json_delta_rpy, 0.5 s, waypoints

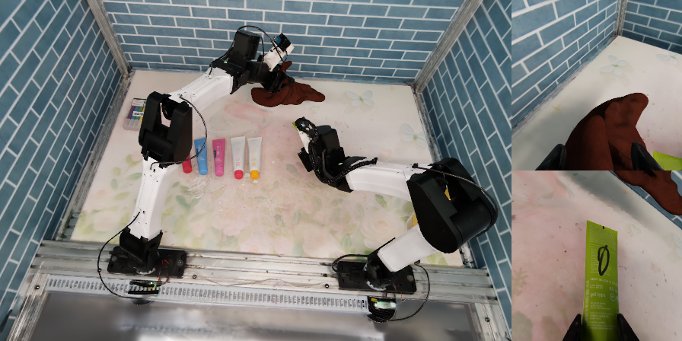R 361 -134 90, 79 10 -60, 41 -83 39, 27. L 544 -43 195, 47 -76 -44, -85 -53 2, 51. Camera -180 18 830, 51 2 -86, 6 -100 2

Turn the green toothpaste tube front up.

{"right": {"position": {"x": -2.9, "y": 2.3, "z": -14.0}, "rotation": {"roll": 42.3, "pitch": 22.1, "yaw": 3.8}, "grip": 0.11}, "left": {"position": {"x": 0.4, "y": -0.4, "z": 2.5}, "rotation": {"roll": 0.0, "pitch": 0.0, "yaw": 0.1}, "grip": 0.34}}
